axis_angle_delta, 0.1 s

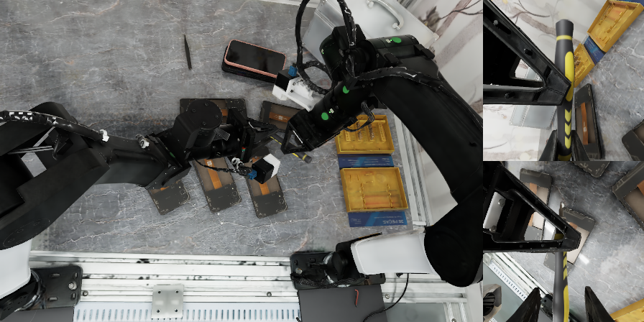R 232 -197 143, -14 34 -93, 52 -78 -36, 42. L 271 -160 113, 25 -94 -22, -47 8 -88, 13. Camera -8 10 707, 34 -17 -93, -6 -99 15

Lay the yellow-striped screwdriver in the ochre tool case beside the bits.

right position: -0.5 -0.4 -0.2; rotation: -0.66 -0.63 0.42 1.2; gripper: 4.2
left position: 0.0 0.0 0.1; rotation: -0.48 -0.84 0.26 0.7; gripper: 0.0
